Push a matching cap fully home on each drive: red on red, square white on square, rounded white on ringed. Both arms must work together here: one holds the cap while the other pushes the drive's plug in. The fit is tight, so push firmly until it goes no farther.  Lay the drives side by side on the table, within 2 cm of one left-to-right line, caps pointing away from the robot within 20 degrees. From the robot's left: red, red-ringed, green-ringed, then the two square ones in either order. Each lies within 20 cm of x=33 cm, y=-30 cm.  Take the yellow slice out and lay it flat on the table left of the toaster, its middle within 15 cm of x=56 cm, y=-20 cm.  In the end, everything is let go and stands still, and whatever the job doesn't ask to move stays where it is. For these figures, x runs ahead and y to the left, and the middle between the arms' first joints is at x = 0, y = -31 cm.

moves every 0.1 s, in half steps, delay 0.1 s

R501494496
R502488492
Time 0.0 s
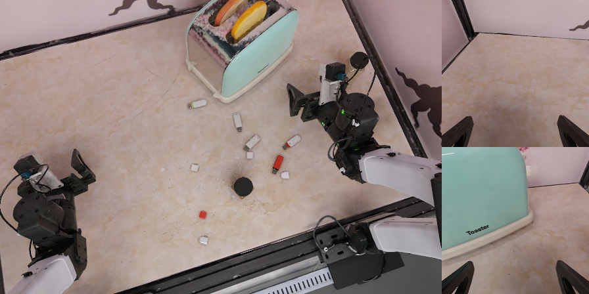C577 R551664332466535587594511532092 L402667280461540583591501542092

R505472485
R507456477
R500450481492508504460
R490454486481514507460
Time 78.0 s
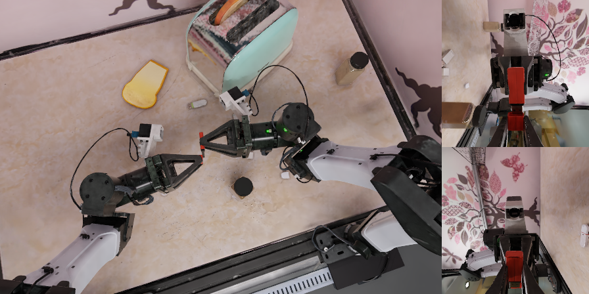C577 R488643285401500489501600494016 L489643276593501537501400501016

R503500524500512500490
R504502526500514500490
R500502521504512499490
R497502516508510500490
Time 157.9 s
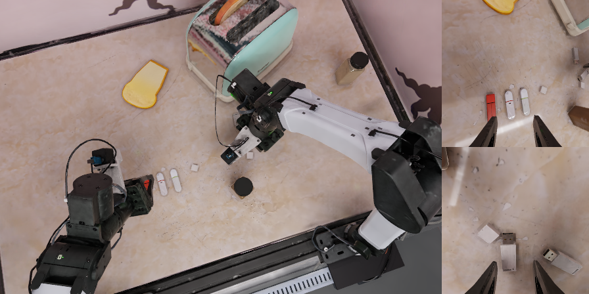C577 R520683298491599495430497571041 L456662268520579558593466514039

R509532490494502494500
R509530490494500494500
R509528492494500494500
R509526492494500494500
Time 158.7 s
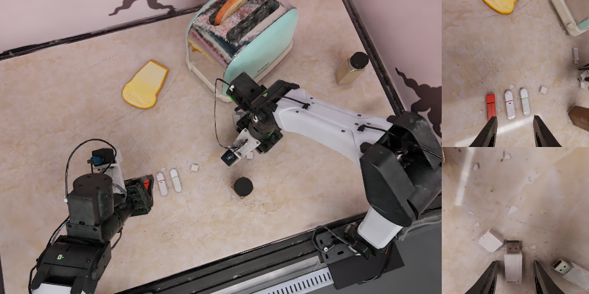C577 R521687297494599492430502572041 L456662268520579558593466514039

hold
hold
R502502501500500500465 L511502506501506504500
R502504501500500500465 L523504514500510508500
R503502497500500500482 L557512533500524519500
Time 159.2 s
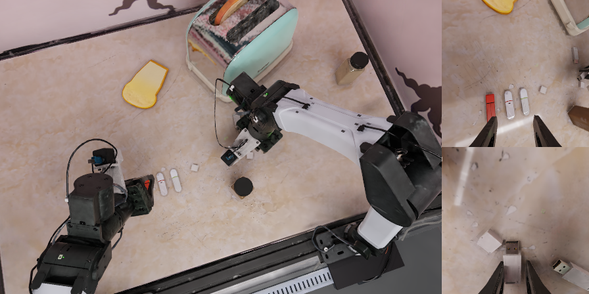C577 R521687297494600492430501572020 L457662268521579557593467513039

R504502495498500499490 L582522547499534531500
R503490499502500501490 L609536559504546541500
R499478502505500504490 L618544564507550546500
R491450508513502512490 L591558552505542544500
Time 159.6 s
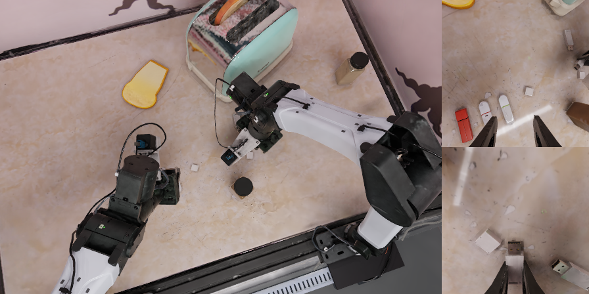C577 R521687297493600493430501572016 L473666274521584550598480494039

R485420514519502521490 L559568538501532538500
R462402528527502542490 L519562519497518529500
R444398537531502562490 L495552509496508520500
R427416540529498580490 L490528505498502512500
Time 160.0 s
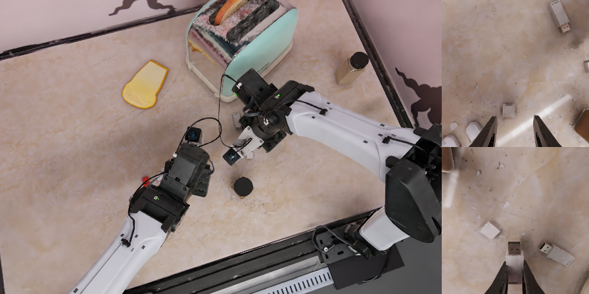C577 R519678298483599500431489572016 L485677279515588545597495477039

R413428544529492593490 L492512506500502506500
R399422548535482601490 L494506506
R395408549542476606490 L494506505
R397388547549470603490 L495508503
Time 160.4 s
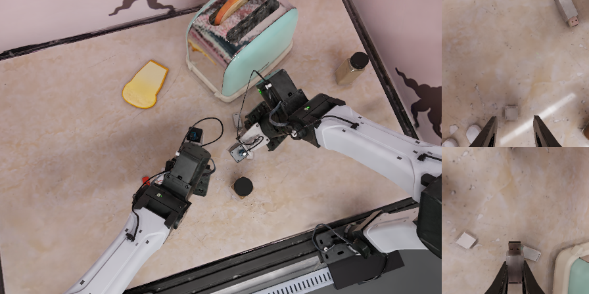C577 R513675301449586507441460570016 L484678279513589544597497476039

R403372543554468601490 L493508502
R418370535554468588490 L496508501
R431376527554470576490 L496506501
R448392519545474558490 L496504501
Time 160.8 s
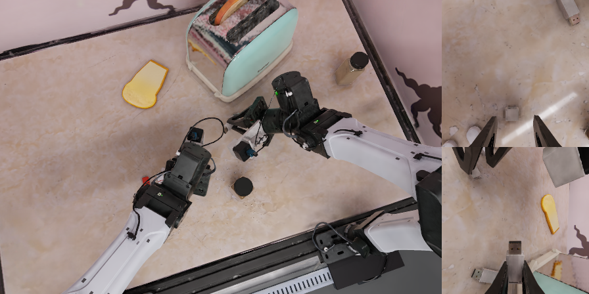C577 R504667304419558511457429556016 L484679279513589544597499475039

R462412513536480545490 L496502501
R476436511526486529490 L496502499
R482456509519492521490 L496502499
R487468508515494513490 L496502499
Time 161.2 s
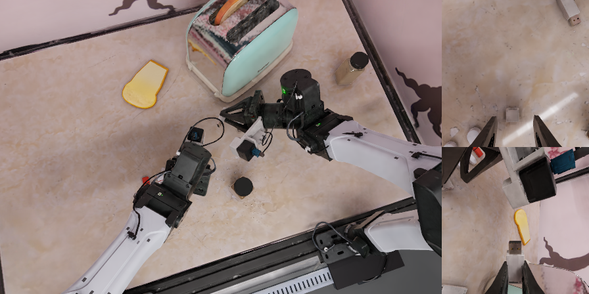C577 R499658306409540510467416543016 L484679279512589545597499475039

R489474507512496510490
R489476507510498509490
R491478508510498507490
R491480508508498507490
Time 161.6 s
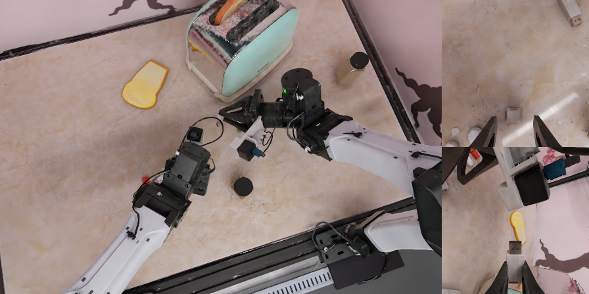C577 R499657306408538510469414540016 L484679280512589545597499475039

R494486506505500504490
R496490505
R497492503
R497494503
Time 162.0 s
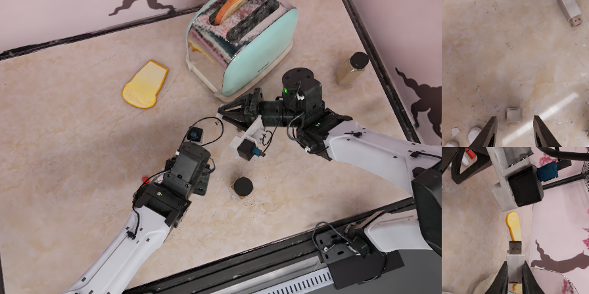C577 R498655306407536510471412538016 L484679280512589545597499475039

R497494503
R497494503
R497494503
R499496504
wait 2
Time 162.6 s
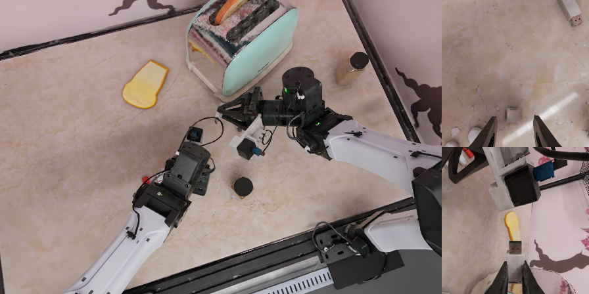C577 R498655307407535511471412537016 L484679280512589545597499475039

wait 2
L501510498497498501500
L499518496
L498528493495498503500
L498532493492498504500
L499528496492498504500
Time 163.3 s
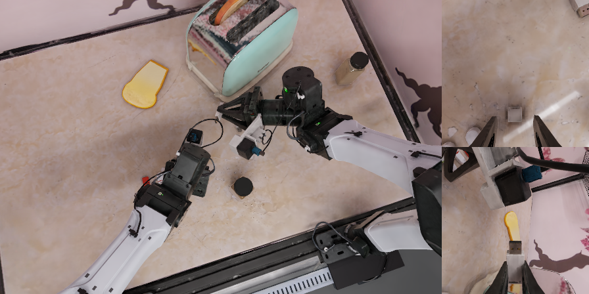C577 R498654307407535511471412537016 L483682278511590542597500475039

L501522498495498503500
L502512501
L502506501
L503504503
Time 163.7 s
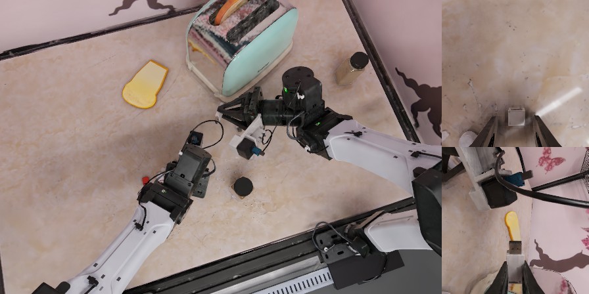C577 R498655307407535511471412538016 L482686277509591539597501476039

L504504501
L502502501
hold
hold
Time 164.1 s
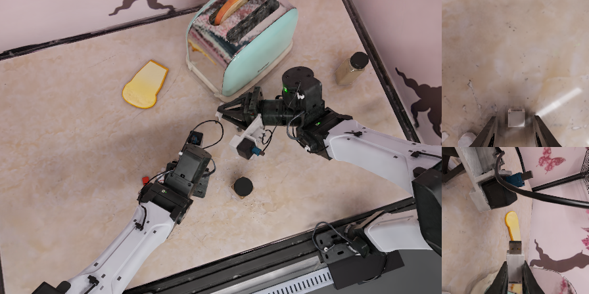C577 R498655307407535511471412538016 L482686278509591540597501476039

hold
hold
hold
hold
hold
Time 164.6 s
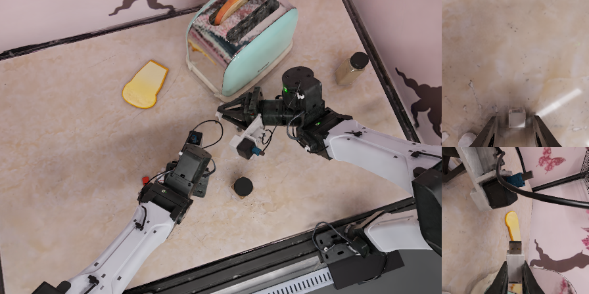C577 R498655307407535511471412538016 L482686278509591540597500477039

L502504501497500501467
L502504501497500501467
L502504501497500501483
L500502500497502501490
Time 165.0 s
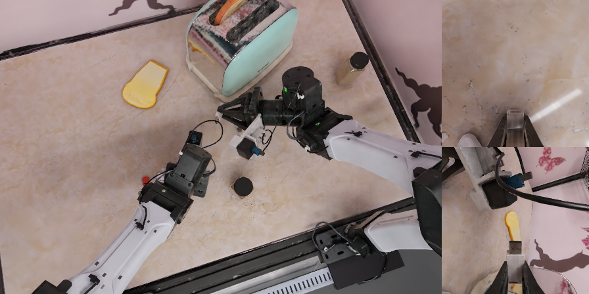C577 R498655307407535511471412538016 L482686278509591540597501477016

L503488503503502499490
L504474508505502497490
R494494498505496506490 L510438514515498486490
R489488496509492511490 L514404523524494476490
R477472486519480525490 L520386529529482442490
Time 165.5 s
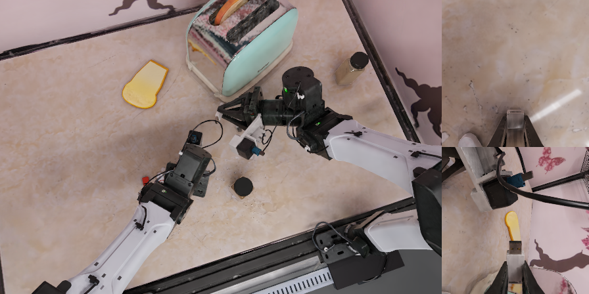C577 R498654307407535511471412537016 L482685278510591541597500478016

R467460477528470536490 L522384536529470413490
R466456460537460543490 L520402536520464391490
R469450444544452547490 L527408536513466378490
R466456435543454543490 L535396534512478369490
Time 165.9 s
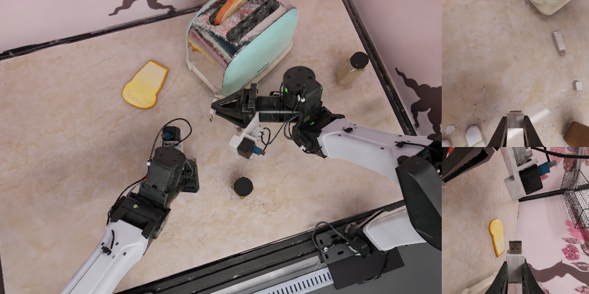C577 R493649306402519504482404523016 L481674282530578554594467494016

R463464432541458536490 L536378532515486366490
R465476445528472524490 L531358522514500368490
R470484463518482516490 L524344510515510371490
R483488482512492510490 L519344493512526382490
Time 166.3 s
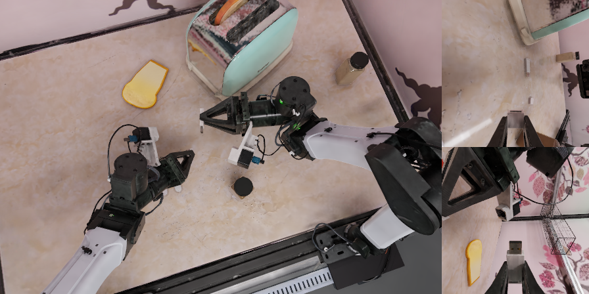C577 R487645298401505488495400505016 L481666285560551562559420509016

R492496493506496506490 L515356478510538396490
R497502495 L525380472507544418490
R497506495 L534398471509546438490
R497508495 L541420477510536461490
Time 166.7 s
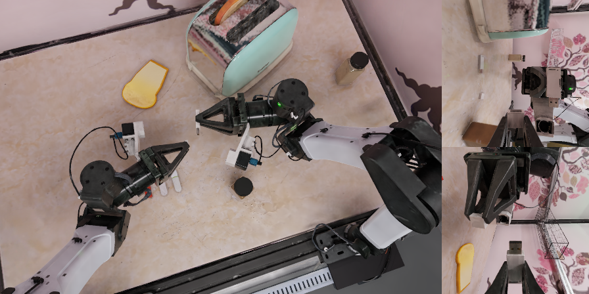C577 R486643297401502487498400501016 L481652285581516557514401508016

R497508495 L539438489513526479490
R499508496 L528446496516516490490
R499504496 L521456498516512495490
L514468496513510498490
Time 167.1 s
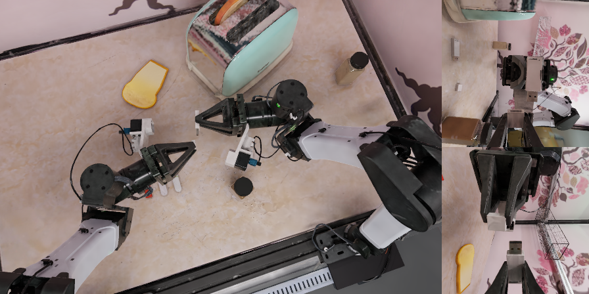C577 R486643297401501486498400501016 L485646284587505550502400507016

L509474497511508497490
L509476499511508499490
L509476499511508499490
R502504501 L507478498511506499490
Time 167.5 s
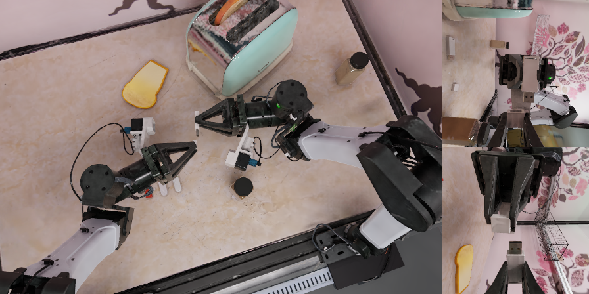C577 R485643297401501486499400501016 L486645284587504549501400506016

R502504501 L505484497508504500490
L503492497
L500496500
L500496500
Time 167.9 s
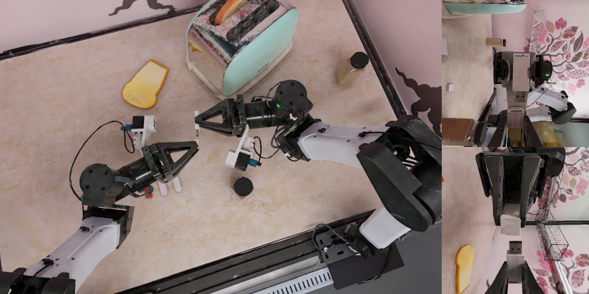C577 R485643297401501486499400501016 L487643284588502547501400503016

hold
hold
hold
R499506496498504493490
R497510491498508487490
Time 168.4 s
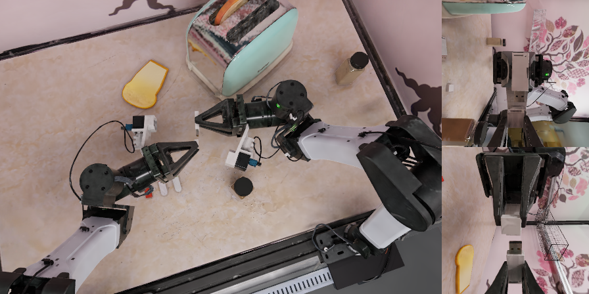C577 R485643297401501486498400501016 L487643284589502546501400502016

R498510493498508487490
R499498496502506492490
R501490503505506497490
R501490503504504499490
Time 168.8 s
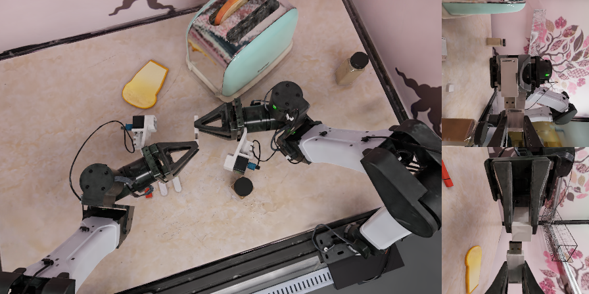C577 R485646295401506486493400504016 L487643284589502546502400501016

R501488503504504499490
R501486503506504502490
R502486501506504502490
R500490500
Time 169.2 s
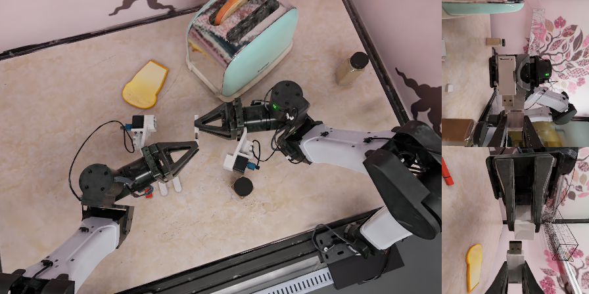C577 R485646296401507488492400503016 L487643284589502546502400501016

R500496500
hold
hold
hold
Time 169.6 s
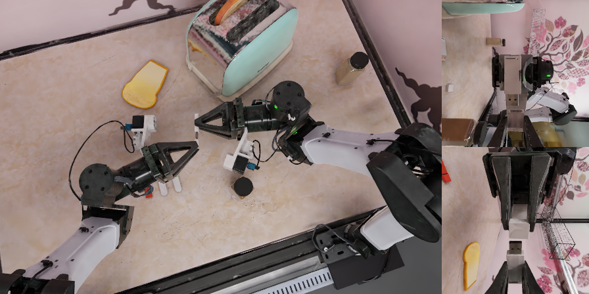C577 R485645296401507489493400502016 L487643284589502546502400501016

R500500494490496499490
R501500490482494498490
R499500489484494499490
R500500487488494498490
R500500485494492500490
R500498485496490501490
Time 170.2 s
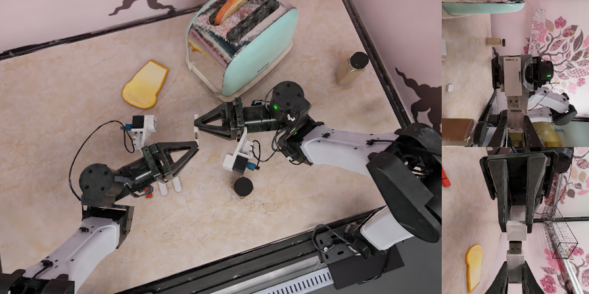C577 R485645295401507488493400506016 L487643284589502546502400501016

R501498484496490501490
R499498483496490501490
R500498485496492501490
R500498487496492501490
